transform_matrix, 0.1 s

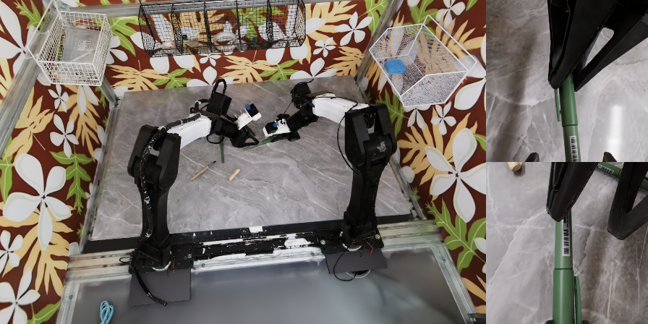R 384 -106 76, 3 65 -76, 92 28 28, 17. L 373 -32 98, 0 -79 -62, -94 -21 27, 37. Camera -169 43 857, 51 -3 -86, -9 -100 -2
right matrix: -0.397 0.917 0.026 0.384 0.701 0.285 0.654 -0.106 0.593 0.278 -0.756 0.076; gripper: 0.017
left matrix: 0.341 -0.940 0.000 0.373 -0.580 -0.210 -0.787 -0.032 0.740 0.268 -0.617 0.098; gripper: 0.037

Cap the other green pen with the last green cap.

right matrix: -0.278 0.952 0.130 0.384 0.749 0.130 0.650 -0.112 0.601 0.278 -0.749 0.079; gripper: 0.000
left matrix: 0.371 -0.927 0.054 0.363 -0.586 -0.279 -0.760 0.016 0.720 0.250 -0.647 0.118
